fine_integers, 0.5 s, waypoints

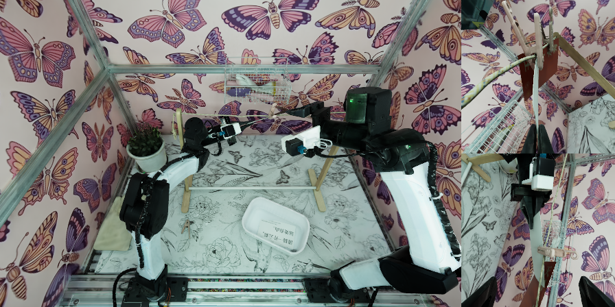R 314 -110 471, 65 64 -42, 38 21 90, 79. L 431 -5 380, 20 -95 23, -62 -31 -72, 1. Camera -117 57 865, 65 0 -76, 1 -100 0
31433,-11026,47066,10498,21402,14362,7949,43079,-548,38030,7893,-15358,21110,81

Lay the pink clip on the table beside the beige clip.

33554,-9952,48025,10601,21198,14796,7998,43733,-341,38503,6862,-15980,22117,0
